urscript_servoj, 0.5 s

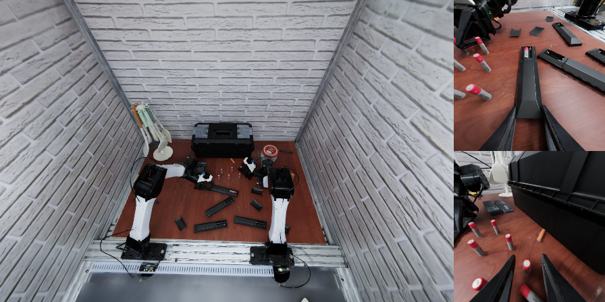R joints 0 132 61 48 -59 -21, 487 -174 36, 50 84 -23, 86 -51 1, 41. L joints -19 132 82 -28 58 77, 355 18 13, -21 -84 -51, -97 24 0, 40. Camera -112 -102 932, 63 2 -77, 3 -100 -1
servoj([-0.0044, 2.3114, 1.0669, 0.8345, -1.0228, -0.3583]) # right
rq_move(143) # right
servoj([-0.3366, 2.3108, 1.4334, -0.4970, 1.0203, 1.3438]) # left
rq_move(146) # left

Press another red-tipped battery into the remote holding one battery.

servoj([-0.0049, 2.2713, 1.0591, 0.7933, -1.0208, -0.3534]) # right
rq_move(255) # right
rq_move(174) # left
